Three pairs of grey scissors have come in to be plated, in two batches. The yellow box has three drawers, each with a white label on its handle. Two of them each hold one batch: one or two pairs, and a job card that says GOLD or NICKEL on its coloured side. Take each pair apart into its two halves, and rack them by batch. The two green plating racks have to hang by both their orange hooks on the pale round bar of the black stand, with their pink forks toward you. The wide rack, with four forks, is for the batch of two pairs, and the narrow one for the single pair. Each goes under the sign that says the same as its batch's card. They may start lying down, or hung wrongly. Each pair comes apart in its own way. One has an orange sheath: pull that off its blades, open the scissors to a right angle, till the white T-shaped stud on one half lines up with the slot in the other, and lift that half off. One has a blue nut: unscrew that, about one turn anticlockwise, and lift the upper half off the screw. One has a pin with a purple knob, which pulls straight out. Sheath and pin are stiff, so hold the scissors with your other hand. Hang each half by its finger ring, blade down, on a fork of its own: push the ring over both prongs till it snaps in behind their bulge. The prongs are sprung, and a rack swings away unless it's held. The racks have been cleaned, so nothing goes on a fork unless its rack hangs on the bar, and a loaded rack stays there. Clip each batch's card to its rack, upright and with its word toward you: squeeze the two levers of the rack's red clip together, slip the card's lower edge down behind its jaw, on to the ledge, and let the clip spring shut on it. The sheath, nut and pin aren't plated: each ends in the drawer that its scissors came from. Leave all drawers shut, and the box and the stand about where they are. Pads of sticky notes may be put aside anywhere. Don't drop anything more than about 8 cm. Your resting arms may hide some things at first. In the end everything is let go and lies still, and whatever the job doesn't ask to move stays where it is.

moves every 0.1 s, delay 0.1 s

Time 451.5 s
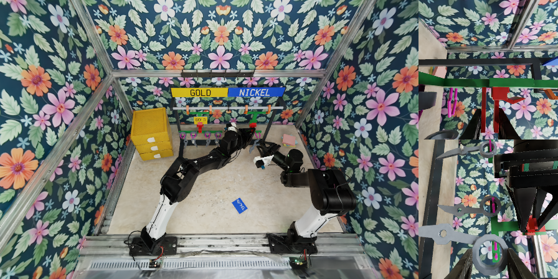C550 R567671386435500576504400503039 L560656396576497564499400496016

R500495500
hold
hold
hold
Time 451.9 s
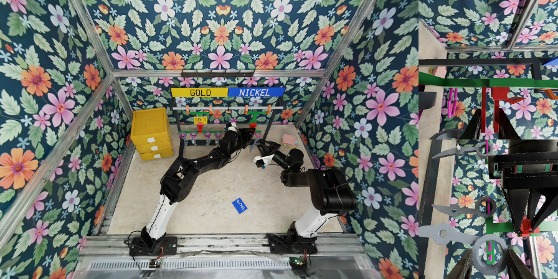C550 R567669386435498576503400500039 L560656396576497564499400496016

R502500503
R503500506501501499490
R504501508
R504503509
R504505509500501499490
R504505509
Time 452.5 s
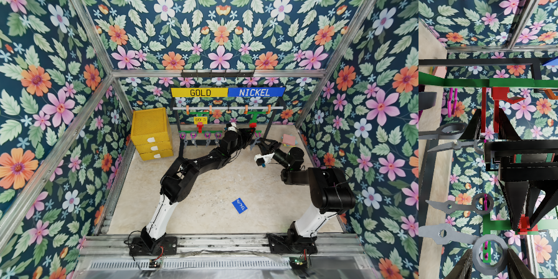C550 R568668388435497576502400498039 L560656396576497564499400496016

R503505507
R502505504
R500504502
R500504501
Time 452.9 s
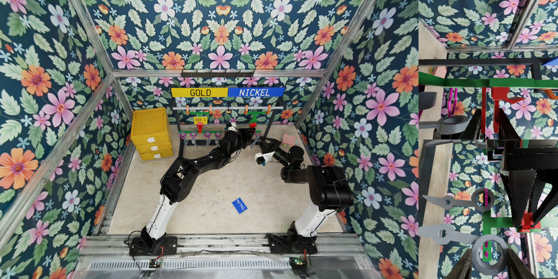C550 R569668390436497576501400497039 L560656396576497564499400496016

R500504501
R500504501
R500504501
R500503501
hold
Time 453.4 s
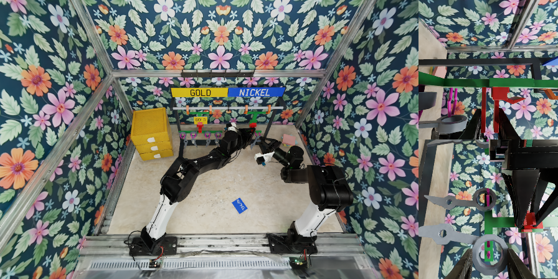C550 R569669390435498576501400498039 L560656396576497564499400496016

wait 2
R500501503
R500501506
R500501508
R500501508
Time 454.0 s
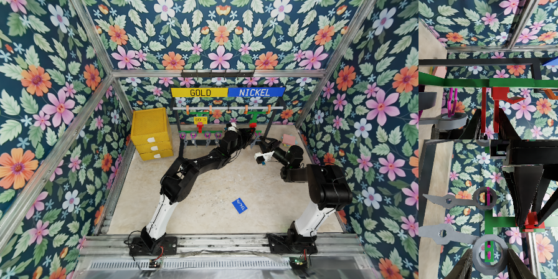C550 R569669392435497576501400498039 L560656396576497564499400496016

R500502508
R499503508499500500490
R499504506
R499504503
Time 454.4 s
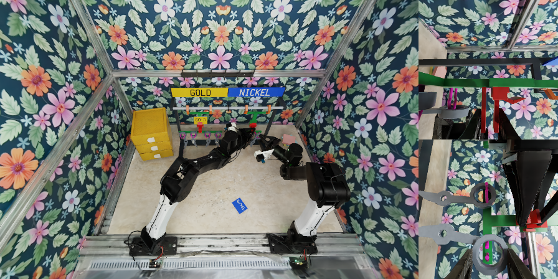C550 R569669394435497576501400497039 L560656396576497564499400496016

R500503501
R500502500
R500502500
R500502500
hold
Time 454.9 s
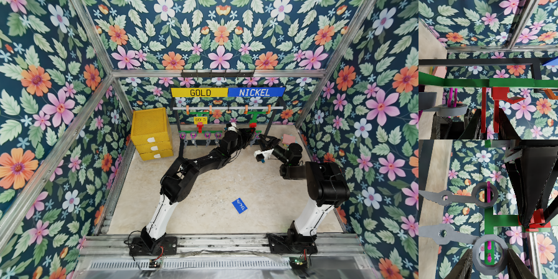C550 R569669395435497576501400497039 L560656396576497564499400496016

hold
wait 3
R500500505
R500500511
R500501515500501500490
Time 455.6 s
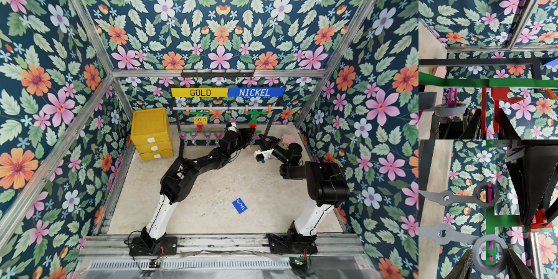C550 R568669395435498576501400498039 L560656396576497564499400496016

R501502515
R502501514500504500490
R503501512500505501490
R503501511500505501490
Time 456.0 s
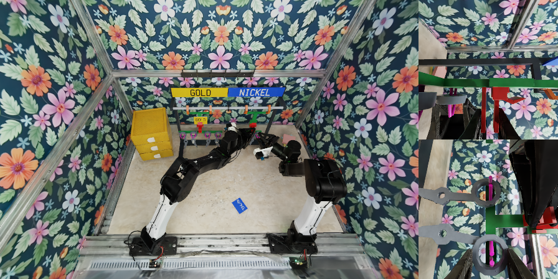C550 R568669399434498575501400497039 L560656396576497564499400497016

R502502511499504501490
R501501511499503501490
R500501511499503501490
R501501509499503501490
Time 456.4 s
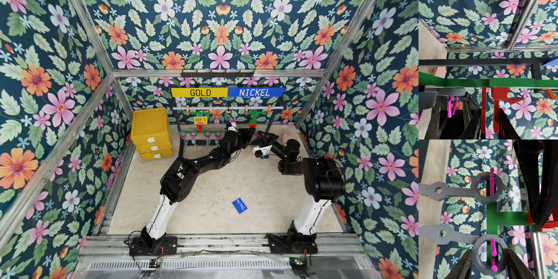C550 R568670401435497576501400498039 L560656396576497565500400496016

R502501508499503501490
R502501507499503501490
R502501507499504501490
R502501507499504501490
R502501507499503501490
R502501507499504501490
R502501507499504501490
R502501507499504501514
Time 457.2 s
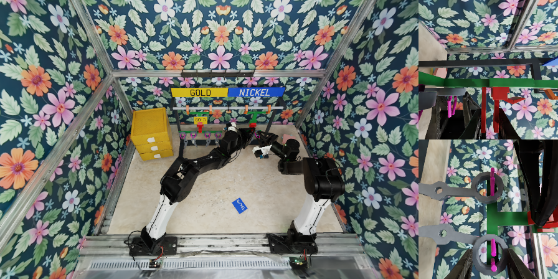C550 R568670401435497576501400497039 L560656396576497565500400496016

R502501507499504501514
R502501507499503501510
R501502503
R499504500 L499501502
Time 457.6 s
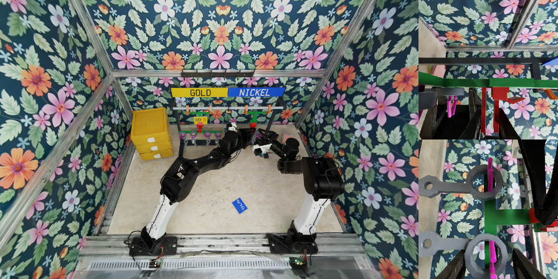C550 R569669403438497578501400497052 L560656395577497564498400497016

R499503499 L499501502
R499501498 L499502502
R499501498 L499502502
R499501484 L499502502
R499502469 L499501502
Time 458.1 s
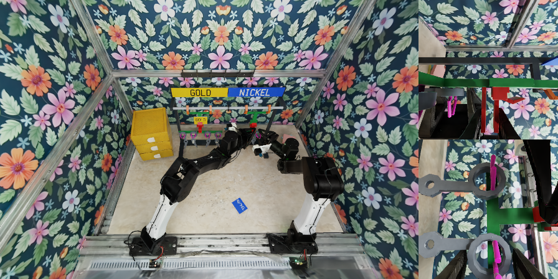C550 R569670403438498579501400498052 L560656395577497564498400497016

R498503456498500501500 L499501502
R497498450498501502500 L499501502
R496499450497502502500 L499502502
R497492466 L499501502
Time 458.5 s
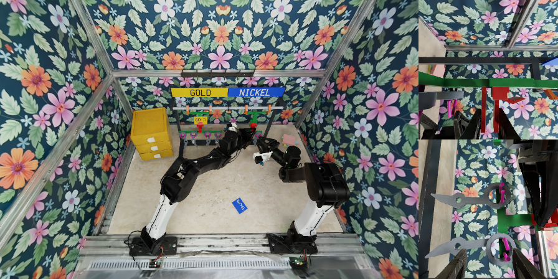C550 R569674393439501579502400503052 L560656395577497564498400498016

R497492469497505504510 L499502502
R496498468492508507510 L499502502
R496502469491508507506 L499502502
R495506468488509509500 L499501502
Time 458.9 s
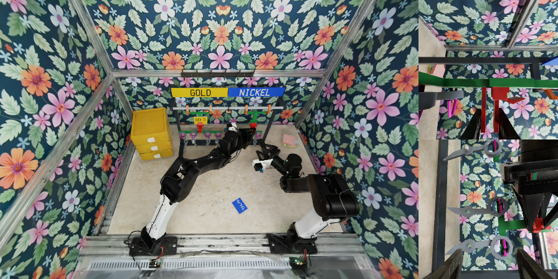C550 R566674380441504581507401510061 L560656395577497564498400498016

R497510468484512510500 L499502502
R499511474486510508500 L499502502
R500511473485511508500 L499502502
R501517472482513509500 L499502502
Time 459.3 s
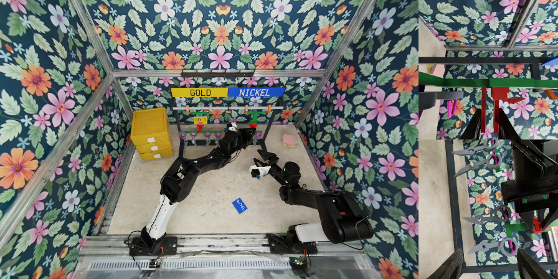C550 R562674370446509584515403521062 L560656395577497564498400498016

R497522464478514511500 L499502502
R497522463477514512500 L499502502
R500526466475516512500 L499502502
R502531467473517511500 L498502502
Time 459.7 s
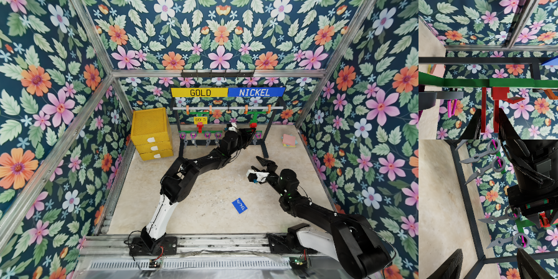C550 R558676360452518586528410534062 L560656395577497564498400498016

R502534467472518511500 L498502502
R504534468472518510500 L499502502
R505533469473519510500 L499502502
R505530471474519510500 L499502502
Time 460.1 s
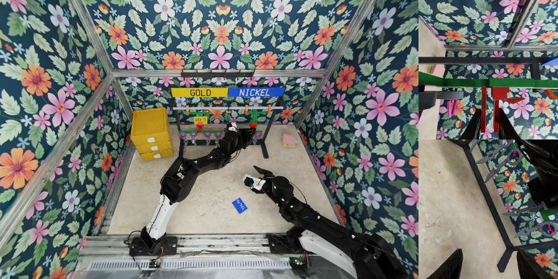C550 R554683349458534584541425551062 L560656395577497564498400498016

R503523472476519511500 L499502502
R502516474477519512500 L499502502
R501513475478520513500 L499502502
R501513475479520513500 L499502502
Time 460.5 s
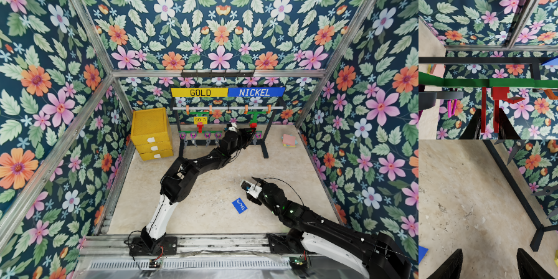C550 R551691339464552578554444563062 L560656395577497564498400498016

R500514474479519513500 L499502502
R499515473478519513500 L499502502
R498513473479519513500 L498502502
R497511473480518513500 L498501502
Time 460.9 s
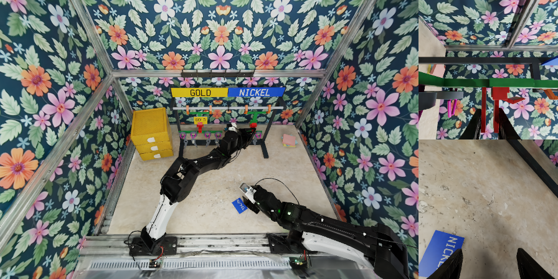C550 R549696329468565569568465565062 L560656395577497564498400498016

R500507482485515510500 L499502502
R501506485487514509500 L499502502
R499504487489512508500 L499502502
R496504485490510508500 L499502502
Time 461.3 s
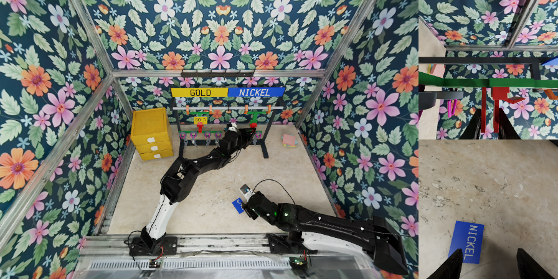C550 R547700323471574561578481560062 L560656395577497564498400498016

R496502487491508508500 L499502502
R497500492494506506500 L499502502
R497499493495505506500 L499502502
R496498493495504505500 L498502502
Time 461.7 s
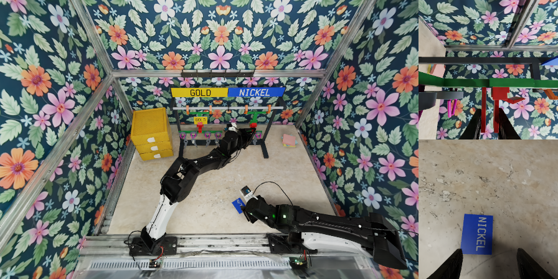C550 R547702319472577557583490555062 L560656395577497564498400498016

R495499492495503505500 L499502502
R495499491494503505500 L499502502
R495500491494503505500 L499502502
R496498493496502504500 L499502502
